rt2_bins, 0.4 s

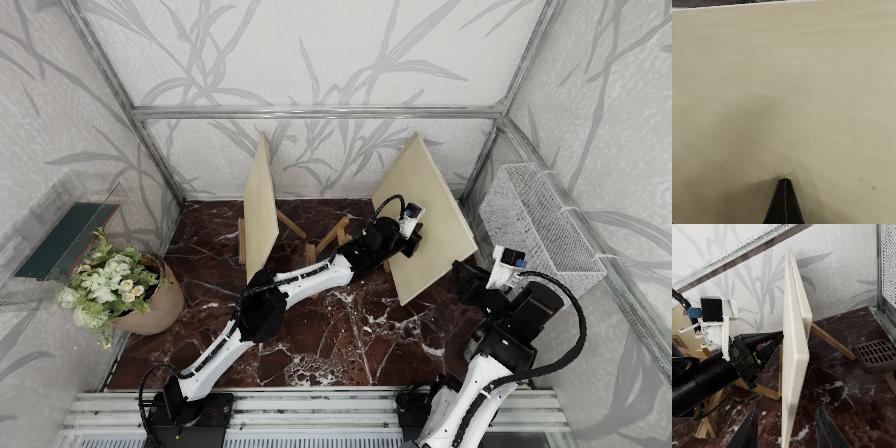R 247 -353 285, 95 21 -23, 10 -91 -40, 39. L 417 -290 227, 63 -76 -16, -77 -64 -1, 0. Camera -119 -57 880, 64 0 -77, 0 -100 0

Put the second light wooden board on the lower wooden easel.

0 141 134 123 130 128 132 147 128 127 128 128 128 128 255
